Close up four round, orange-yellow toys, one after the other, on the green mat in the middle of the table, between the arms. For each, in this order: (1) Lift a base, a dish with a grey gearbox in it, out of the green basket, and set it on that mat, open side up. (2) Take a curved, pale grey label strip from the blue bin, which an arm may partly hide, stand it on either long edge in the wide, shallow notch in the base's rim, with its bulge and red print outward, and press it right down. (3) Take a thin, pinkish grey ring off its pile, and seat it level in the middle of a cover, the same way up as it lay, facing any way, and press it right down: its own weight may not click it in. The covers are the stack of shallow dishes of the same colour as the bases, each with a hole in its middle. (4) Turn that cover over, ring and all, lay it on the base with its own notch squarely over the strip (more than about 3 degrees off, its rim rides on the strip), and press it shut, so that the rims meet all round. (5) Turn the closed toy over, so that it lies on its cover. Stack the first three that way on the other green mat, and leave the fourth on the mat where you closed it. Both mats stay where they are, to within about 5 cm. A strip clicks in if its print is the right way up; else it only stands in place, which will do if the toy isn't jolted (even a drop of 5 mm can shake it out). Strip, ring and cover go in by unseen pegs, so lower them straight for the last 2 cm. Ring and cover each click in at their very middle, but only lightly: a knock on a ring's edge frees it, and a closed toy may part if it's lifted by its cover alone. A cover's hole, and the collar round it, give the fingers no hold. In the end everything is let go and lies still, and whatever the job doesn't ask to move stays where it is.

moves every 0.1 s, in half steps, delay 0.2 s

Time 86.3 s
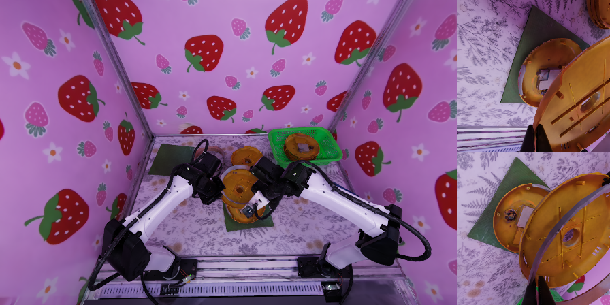C550 R527667334475594524432465565003 L491678339537592516578460548003

R504502498 L509496490501500491498
L511498491501502493498
L510498493501502493498
L511496495501502491498
L511496495501502491498
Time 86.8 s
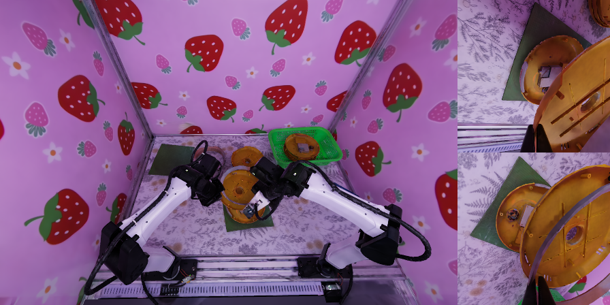C550 R528667333476594523432466565003 L491677338537592516578460548002

L510496498501502493498
L511494500501502493498
L510494502
L507496501
L503498501
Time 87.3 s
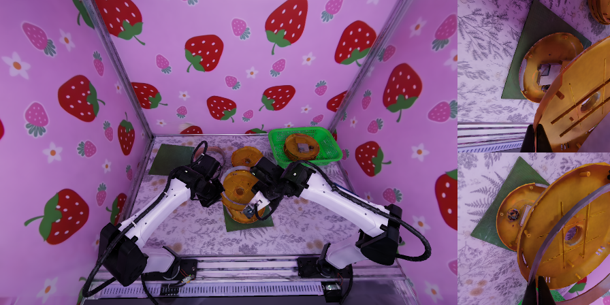C550 R528668333476594523432466565003 L492677337539591516577459548002

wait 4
R497500499502500499500
R495502498503500497500
R493504494502500495500
R491506495503500492500
R495506498501502493500
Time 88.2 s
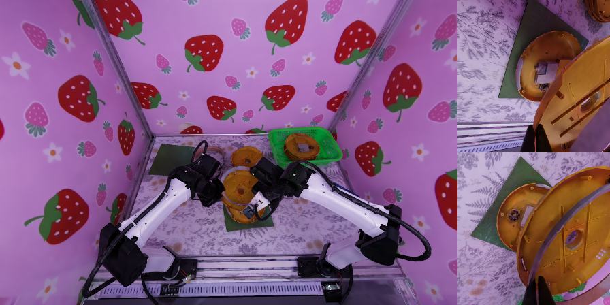C550 R528668333476594523432467565003 L492677337540590515577457548002

R496506502501502493500
R498504505502504495500
R495502504
R495502504
R495502504
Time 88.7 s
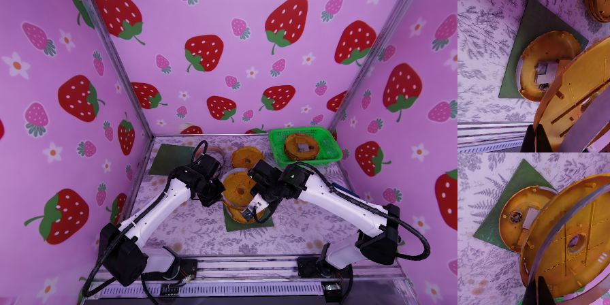C550 R527668331477595523431468564003 L492677337540590515577457548002

R495506504
R497510503
R499512503
R499518503
R498524501
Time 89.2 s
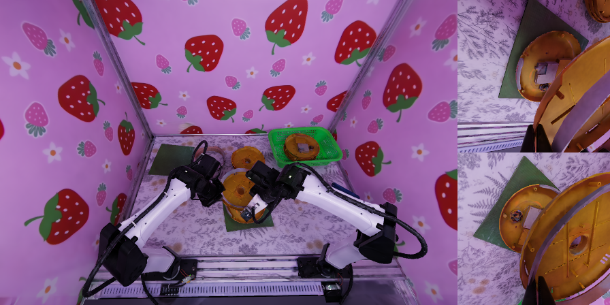C550 R527670332480595524431469565003 L492677337540590515577457548002

R498522501
R496514502
R500514500
R500516500
R502514499
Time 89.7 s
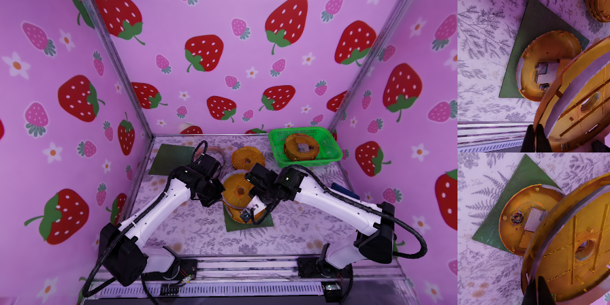C550 R527673332480595524431469565003 L492677337540590515577458548002

R502508499
R502504499
R504502498
R504502498
R504502498
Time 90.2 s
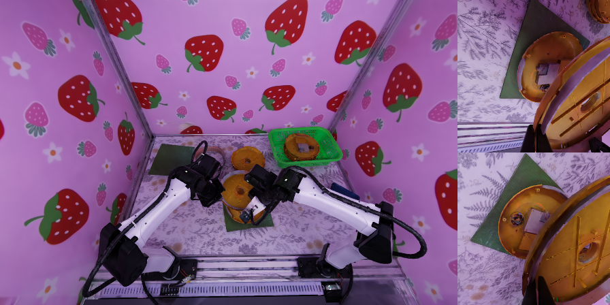C550 R527675332480595524431469565003 L492677337540591516577458548002

L504498500
hold
hold
hold
hold
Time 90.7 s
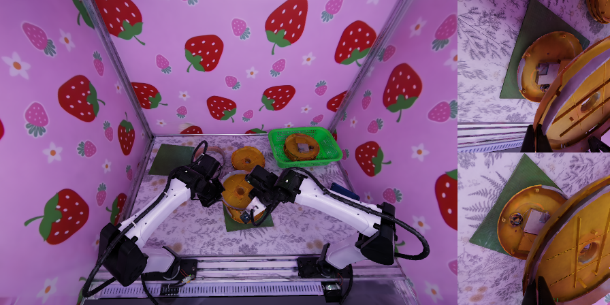C550 R527675332479595524431468565003 L492677337540590515577458548002

R500500500
R500500500499500498507
R500500500499500498507
R500500500499500498505
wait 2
L499500503
R505490496 L500500504
R509480490 L499500503
R512472486 L497500503
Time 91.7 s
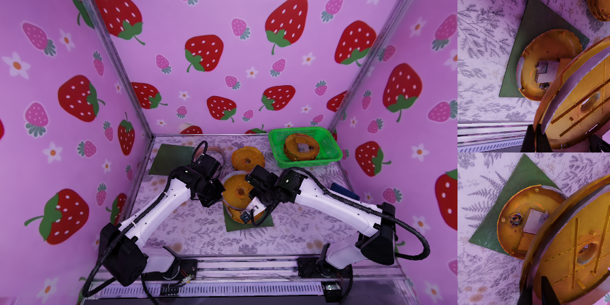C550 R527675332479595525431468565009 L492677337541590515577458548002

R514466483
R513470484
R510478487
R511476491509496516500
R515474496519492529500
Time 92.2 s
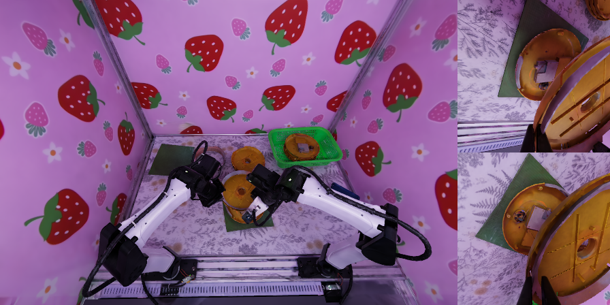C550 R529672330481595524430470565009 L493677337541590515577457547003

R522474499526488541500
R516474506529482546500
R503478518529476548500
R494484522531470547500
R484488524531466547533
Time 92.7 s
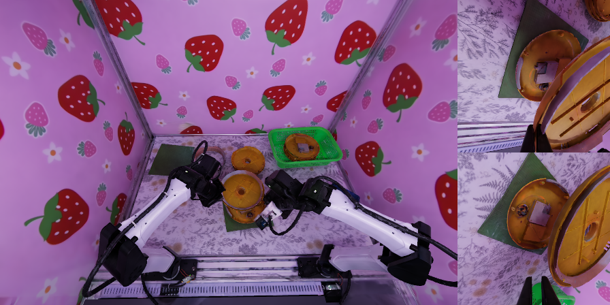C550 R537670328468589532433455559009 L493677337541590515577457547002

R479488527530464550533
R470484531529462553517
R467482534527460554500
R469476529530458555500
R475472524535456555500
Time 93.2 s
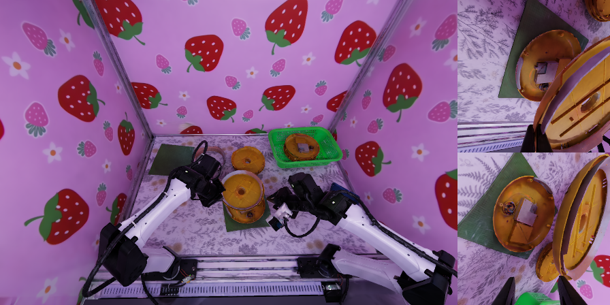C550 R542674331447577536439436547042 L493677337541590515577457547002

R478464520541458554500
R480458519543460553500
R471454528540464552500
R465452535536468552500
R464458537531468552500
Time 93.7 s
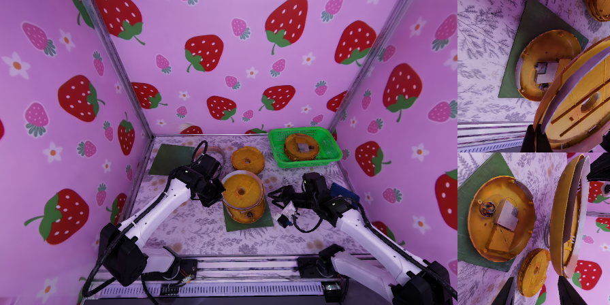C550 R543677338422554533455416529042 L493677337541590515577457547002

R469460535528472551500
R479462527527472547500
R485460515528472545500
R493466503528470540500
R499472494527470536500
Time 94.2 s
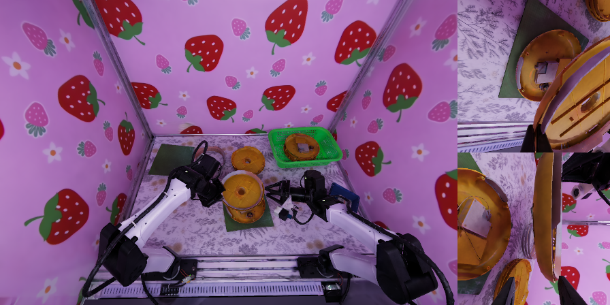C550 R539677346408530527475405518042 L493677337541590515577457547002

R501470487523476529500
R503472481523478523500
R503474477523480518500
R508484477518480516500
R509494476514482513500
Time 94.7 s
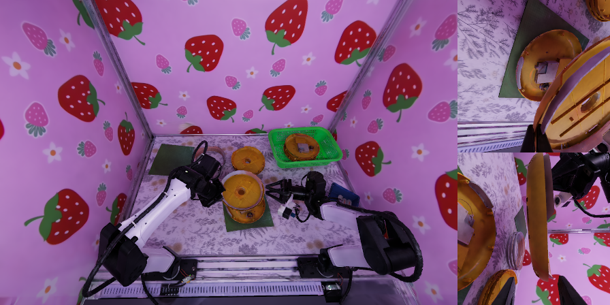C550 R539676347402512518490401509042 L493677337541590515577457547002

R508492479513484510500
R505490481512488508500
R502488484511492506500
R501492487508494503500
R502496490505496502500
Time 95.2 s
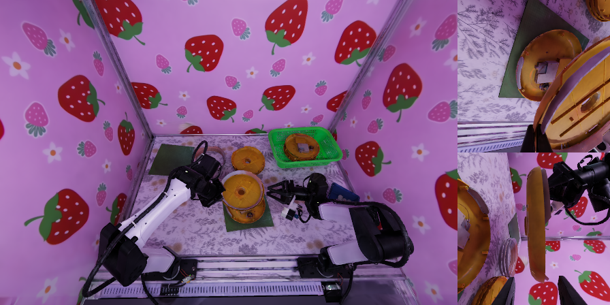C550 R540676345401505511495400504042 L493677337541590515577457547002

R502496490505496502500
R501496493505498502500
R502498495
hold
hold
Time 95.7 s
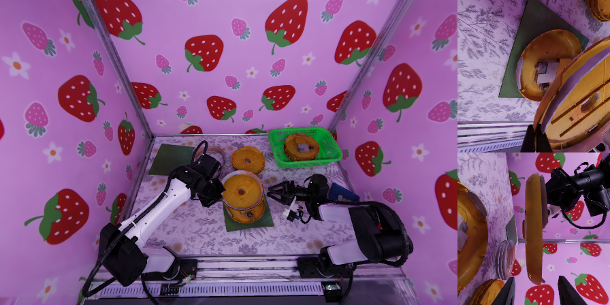C550 R540675344401504509496400501042 L493677337541590515577457547002

hold
hold
hold
R496506502497500497500
R493508503495500493500
R482508503494500492500
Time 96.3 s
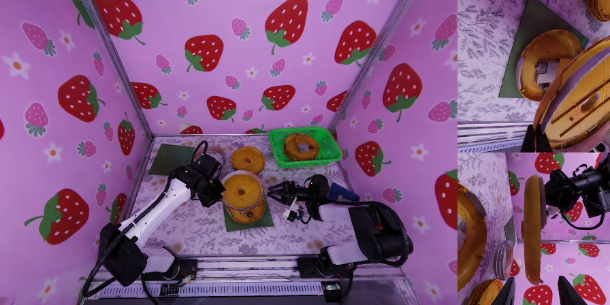C550 R541675344400503509497400501042 L493677337541590515577457547002

R475502508499500494500
R465494511505500496500
R466492512506502498500
R471494514506504498500
R475494517506504498500
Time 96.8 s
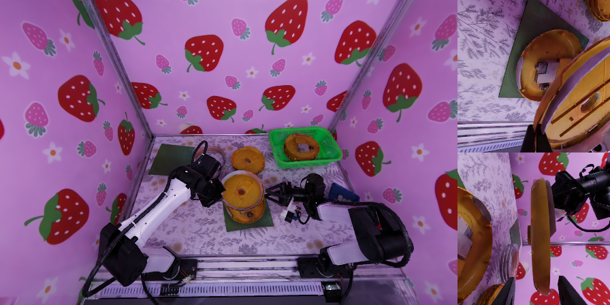C550 R537677343401507507493400505042 L493677337541590515577457547002

R477490518506504499500
R476488519506504499500
R477488517506504499500
R480486515507504501500
R485486515507504501500
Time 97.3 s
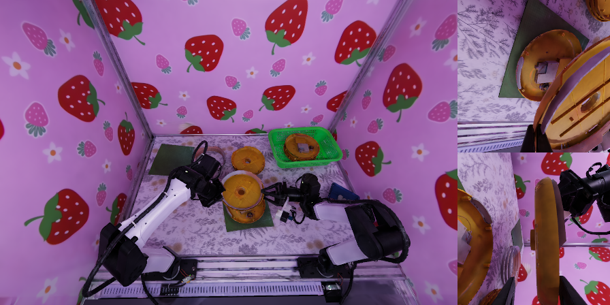C550 R533679343401508507492400505042 L493677337541590515577457547002

R487486514507504501500
R486484513507502501500
R486484513507502501500
R488484512507502501500
R490486513507502501500
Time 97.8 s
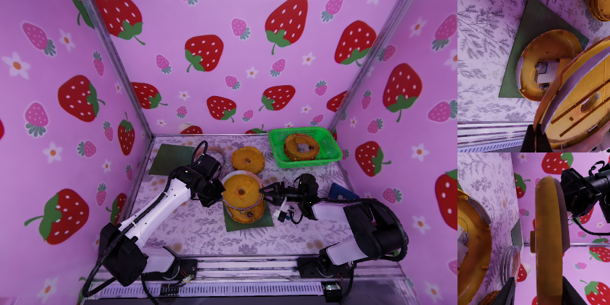C550 R532679344401509508492400505042 L493677337541590515577457547002

R492486512505502502500
R492486512
R492484512505502502500
R493486509
R496492506
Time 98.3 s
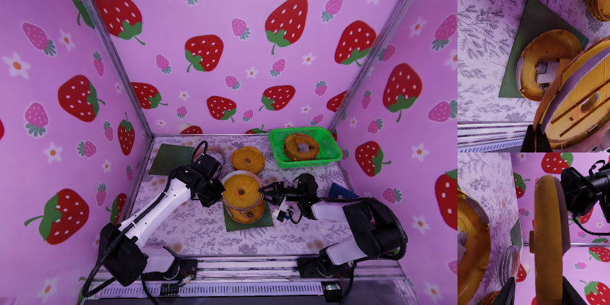C550 R531678344401508509492400504042 L493677337541590515577457547002

hold
hold
hold
R499500498500500500460
R499500498500500500460
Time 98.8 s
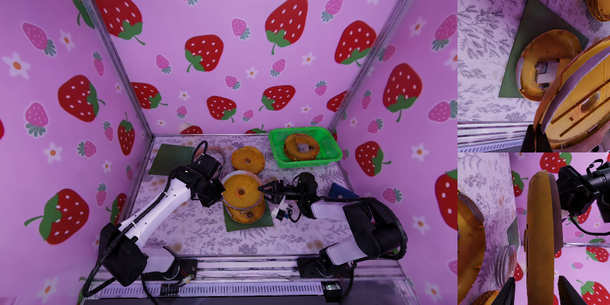C550 R530677345401507509493400502042 L493677337541590515577457547002

R500500500500500500480
R500500500500500500483
R500500500500500500483
R500500500500500500483
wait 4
L497498499500500500514
L495498498500500500507
L497498497
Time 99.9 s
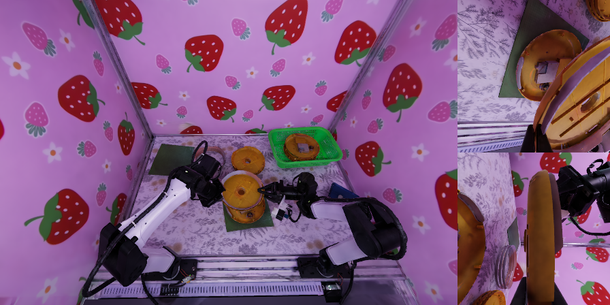C550 R530677345401507509493400502018 L492677337540590515577457548004

R500500496 L497498499
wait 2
L490488498
L484476494
L468464487
L454460479
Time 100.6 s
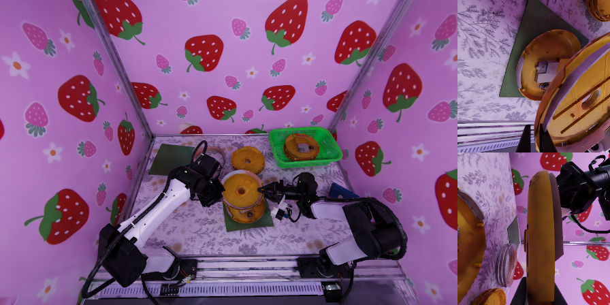C550 R530677346401508510493400503017 L492676337540590516577457548008

L442466471499508503540
L436474467498516505540
R499500498481500502490 L450486474502532506523
R500500500461502501490 L464496483504546505500
R500500500424504506490 L479502492510556502500
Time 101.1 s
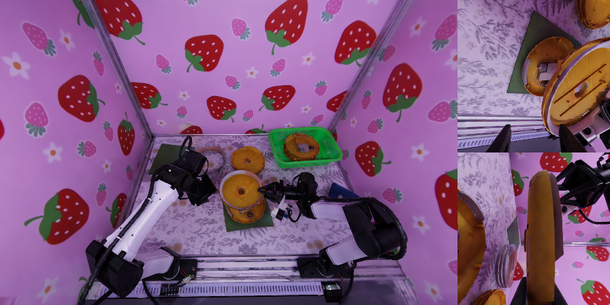C550 R530677345401508510493400503017 L483668336541589519577455546048

R500500500395508508490 L487504499512560502500
R500498500374510511490 L491508504515560500500
R501498502363510511490 L492510508517560499500
R501498502357510512490 L494510507521560498500
R501498502355510512490 L495510509521560498500
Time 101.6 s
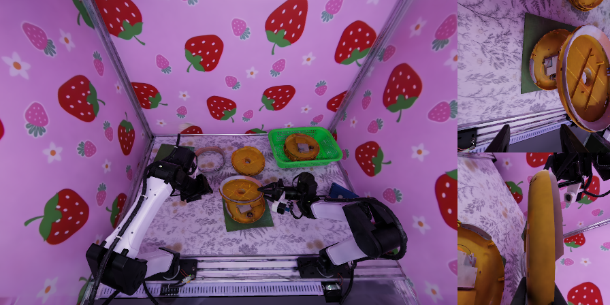C550 R530677345401508509497410543017 L478666336544588515586453522049

R501498502353512513490 L498510510523560497500
R501498502353512513490 L500512511525558498500
R501498502353512513490 L503512512525556498500
R501498502355512512490 L503512512527556497500
R501498502355512512490 L503516516527556497500
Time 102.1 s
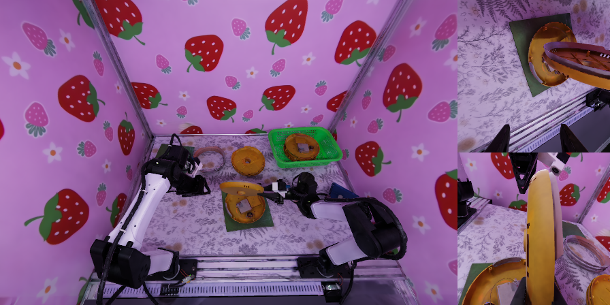C550 R530677345401508509507482598017 L475667339549586513587453483049

R501498502355512512490 L502518519528556499500
R501498502355512512490 L503520518528556499500
R501498502355512512490 L503522516528554499500
R501498502355512512490 L503520516528554499500
R501498502357512512490 L503522516526554500500
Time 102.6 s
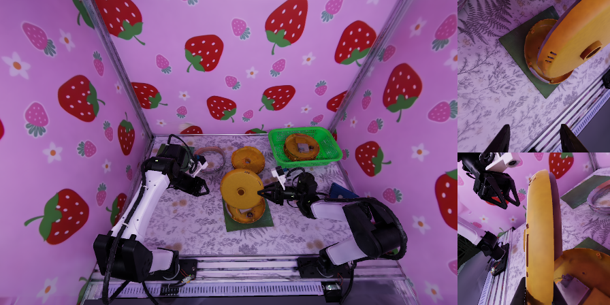C550 R530677345401508508512564576017 L474668341553584513576460449049

R501498502376510510490 L503524516524556500500
R501498502397508509490 L503524516524556500500
R510524502435506506490 L503518516524554500500
R517550504464504502490 L504512515523550499500
R521560504485504500490 L504508515521542498500
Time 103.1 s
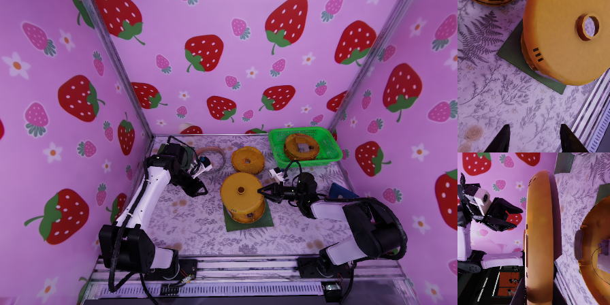C550 R530677345401508508509599509017 L473671344554584510557472423049

R523556503 L505508511515536496500
R521536504508502503490 L504508509512532497500
R519528503512500503490 L506508508509528496500
R516524502514500503490 L507508506507524495500
R513518501514500503490 L505508502504520494500
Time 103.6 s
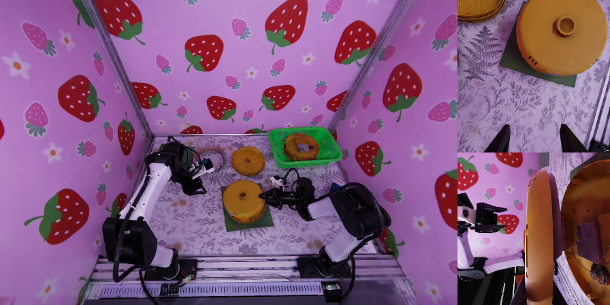C550 R533689345401511508510599492017 L473672347554584508538485409049

R511512500516500502490 L505508502502516495500
R509506501514500503490 L505510507505524496500
R506500499513500501490 L505512511509534496500
R504498500512502502490 L504512509507532495500
R504498500511502500490 L502514506508536494500
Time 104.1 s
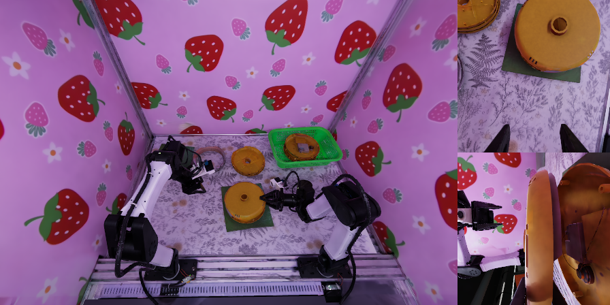C550 R535693345401510508509599494017 L473673349554584508526492404049

R505498502509502501490 L503512503510538493500
R505498502509502501490 L505512502508534494500
R505498502506502499490 L506510499503524492500
L507508495497514493500
L508506492494508492500
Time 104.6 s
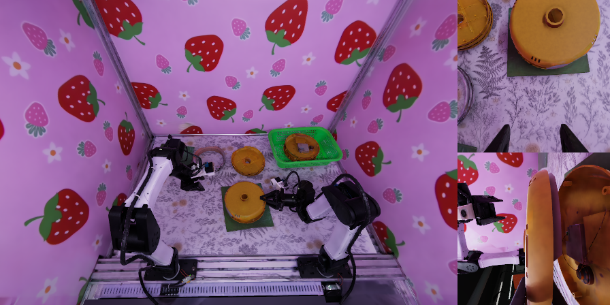C550 R535693345401509508509600497017 L472674352555583506507502400049

L508506492492506492500
L508506492491504493500
L507506491491502493500
L506506493491502495500
L504504494494500496500
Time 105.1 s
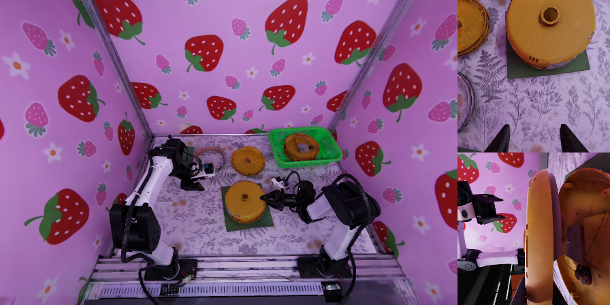C550 R535693345401509509509600499017 L473675352556583504503503400049

L502502495
hold
hold
hold
hold
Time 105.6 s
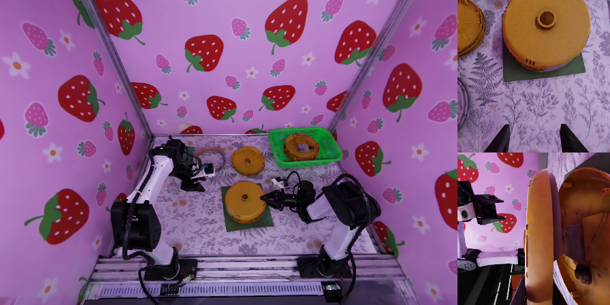C550 R535693345401509509509600498017 L473675351558582501502500400049

hold
R501506502
R502512504502500499490
R502520504
R501526502
R501530502
R501526502
R499524503506500499490
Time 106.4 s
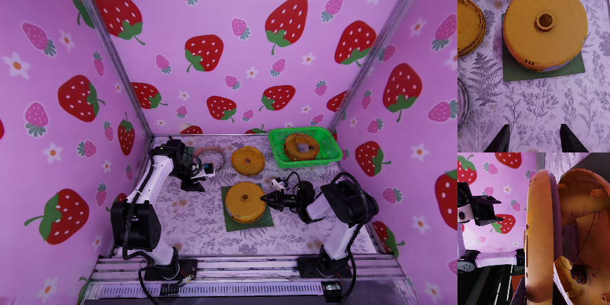C550 R536695345401510509510599497017 L473675351558582501502500400049

R498524501507500501490
R498518501507500501490
R498514501
R498506501
R498506501
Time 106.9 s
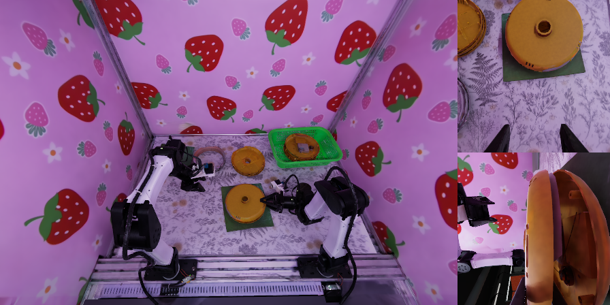C550 R536700345401510509510599497017 L473675351558582501502500400049

R498508501502500499517
R497508499502500499517
R498508501502500499515
R500508500
R500508500
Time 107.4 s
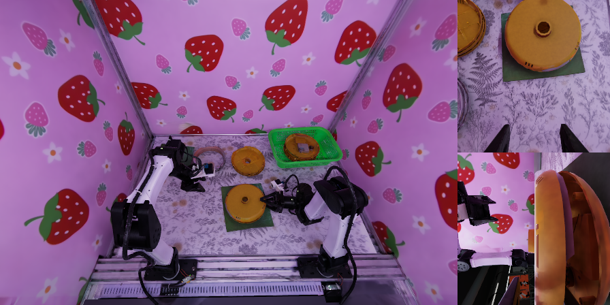C550 R536699345401510509510600500033 L473675351558582501502500400049

R500506500
R500504500499500498500
R503504501498500496500
R503504501498500494500
R503504501497498493500
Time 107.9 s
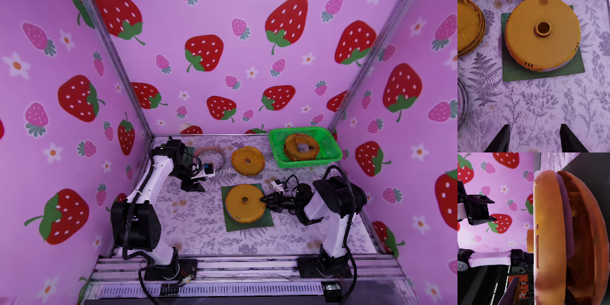C550 R536700345401510509510599500033 L473675351558582501502500400049

R503498503497498493500
R503496503499498492500
R504498505497498493500
R504500505496498491500
R504500505496498491500
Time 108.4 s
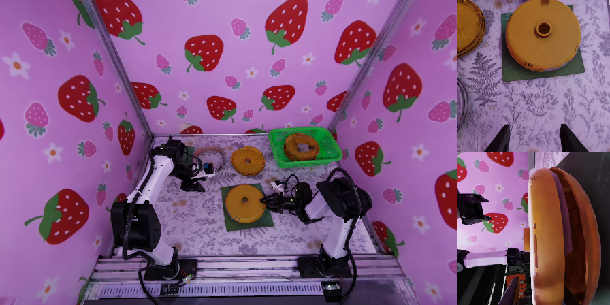C550 R536701345401514508514599500033 L473675351558582501502500400049

R506498504497498493500
R510498502497500493500
R512498503497500493500
R514496503497500493500
R514494503497500493500
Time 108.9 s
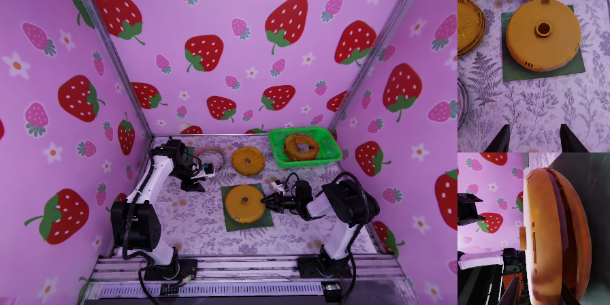C550 R537702345402519507519598499033 L473675351558582501502500400049

R515496500497500493500
R514496498497498493500
R513496499497498493500 L528510499
R513496499496498495500 L555522496
R510494498496498495500 L572526495
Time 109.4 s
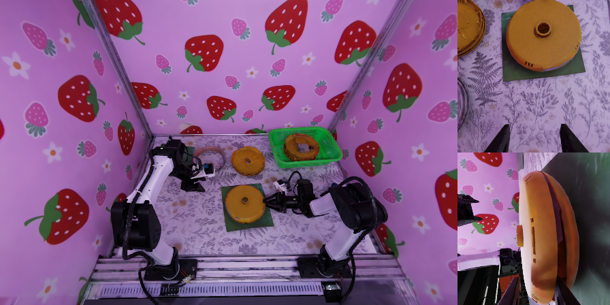C550 R540703345403523508523597499033 L473675351558582501502500400049

R510494498 L582524499
R510490498498500496500 L581522506506496498500
R511488500498500496500 L577520508506496498500
R511488500 L580522509506494498500
R511488500496498495500 L583522510506494498500
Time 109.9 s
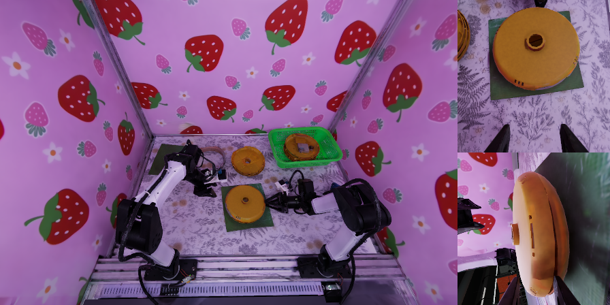C550 R542704345404526508526596498033 L485681348557582498500497400049

R511490500 L581524511506494498500
R513488499496498495500 L583528510504494498500
R512490497 L582534513504494498500
R511490495496500495500 L579538512
R507488497 L558530512
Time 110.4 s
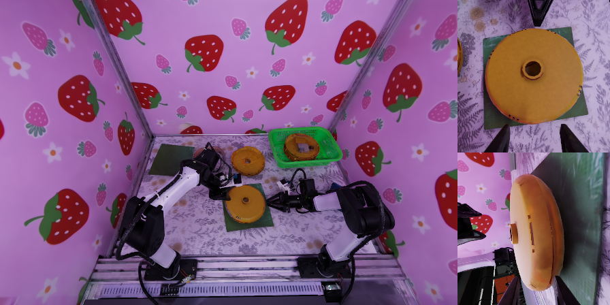C550 R545703345405529508529596498033 L502686346558582500500499400049

R504486498 L549524514
R502486499 L545520513
R503486501 L545522509
R501486502 L544522505
R501484502 L538518508
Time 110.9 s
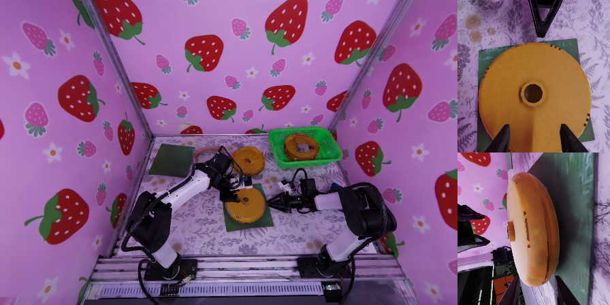C550 R546704344405531507531595497033 L512690346558582501502499400049

R501486502 L533516510
R500492500 L530514509
L530514509
L532512508
L530512509
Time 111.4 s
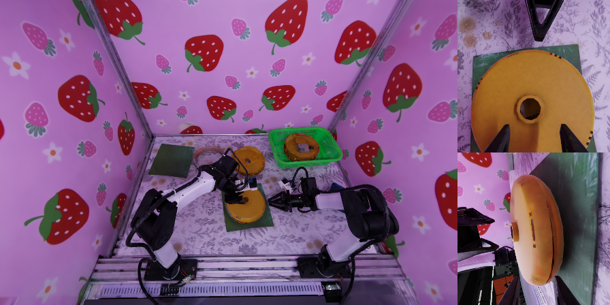C550 R546702345405532508531595497033 L516692346557582501503499400049

L524508509
L520504511
L518502512
L517502510
L517502510
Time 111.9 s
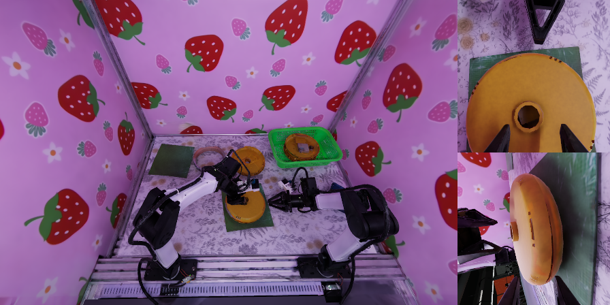C550 R546702345405532507532595496033 L518694345557582501503498400049

L515500509
L510496509
L506494508
L504496505
hold
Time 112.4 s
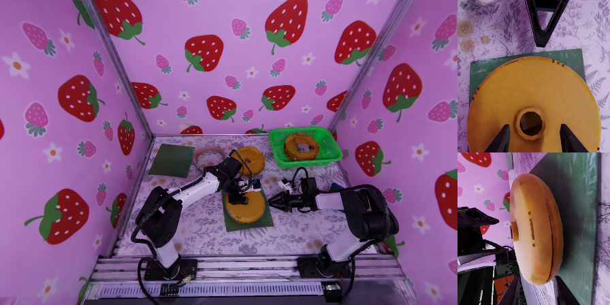C550 R546702345405532507531595496033 L520694346557582501503500400049

hold
hold
hold
hold
hold
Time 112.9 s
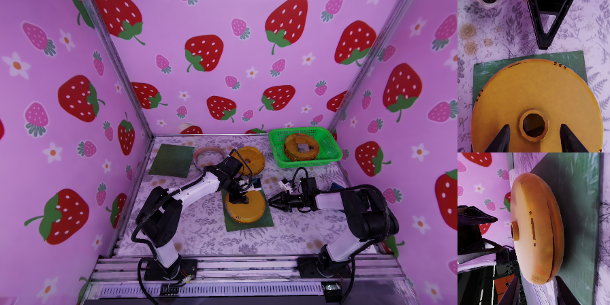C550 R546702345405531507531595496033 L520694347558582502503500400049

hold
hold
hold
hold
hold
